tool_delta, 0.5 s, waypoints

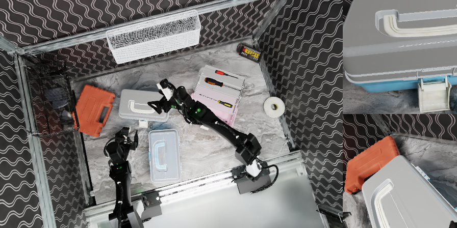R -74 1027 259, -84 44 31, 51 47 72, 92. L -214 1136 109, 14 54 83, 98 3 -19, 66. Camera 1246, 0 98 17, 100 0 0

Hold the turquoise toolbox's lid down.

R497513544519493448501 L487509490488497503501
